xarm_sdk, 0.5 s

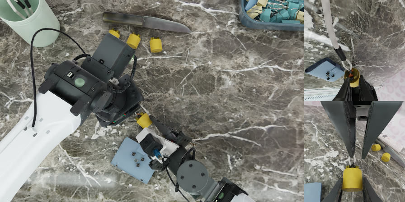R 277 -4 88, 72 60 -34, 68 -69 25, 31. L 314 29 114, -5 -39 -92, 53 -79 30, 17. Camera 225 4 768, 16 -2 -99, -1 -100 2
right.set_servo_cartesian([277.4, -4.2, 87.9, 144.1, -65.2, 78.2])
right.set_gripper_position(282)
left.set_servo_cartesian([313.8, 28.5, 113.8, 161.8, 14.5, 29.3])
left.set_gripper_position(152)

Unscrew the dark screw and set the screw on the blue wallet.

right.set_gripper_position(0)
left.set_servo_cartesian([303.5, 24.5, 101.3, 163.5, 15.3, 30.0])
left.set_gripper_position(158)
